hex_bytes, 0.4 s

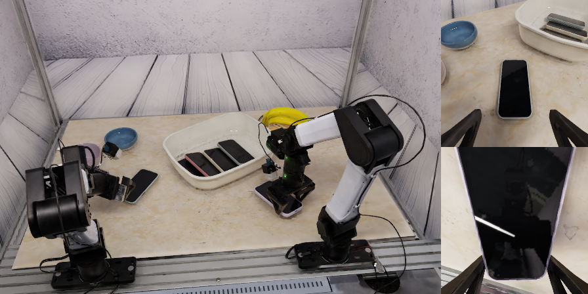R 195 828 814, 0 100 -2, 82 1 57, 75. L -305 777 858, 36 58 73, 90 -2 -43, 86. Camera 865, 0 60 80, 100 1 0

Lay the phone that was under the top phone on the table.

7EA7F689B7F97F98009BB8057FC7FF800800800000
